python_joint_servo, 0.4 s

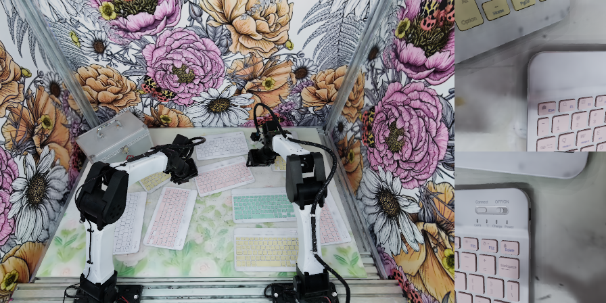R joints 7 133 106 -46 -23 -5, 496 -179 34, 21 41 -89, 29 -90 -34, 40. L joints -26 121 88 -35 5 -47, 429 79 41, 29 -25 -93, 29 -90 33, 41. Camera -147 -66 877, 65 0 -76, -1 -100 0
right.servo_j([0.123, 2.320, 1.842, -0.806, -0.394, -0.079])
right.gripper.move(0.040)
left.servo_j([-0.447, 2.112, 1.542, -0.614, 0.095, -0.828])
left.gripper.move(0.041)

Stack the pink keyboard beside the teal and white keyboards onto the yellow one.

right.servo_j([0.137, 2.351, 1.811, -0.746, -0.391, -0.056])
left.servo_j([-0.458, 2.156, 1.523, -0.580, 0.121, -0.832])
left.gripper.move(0.040)
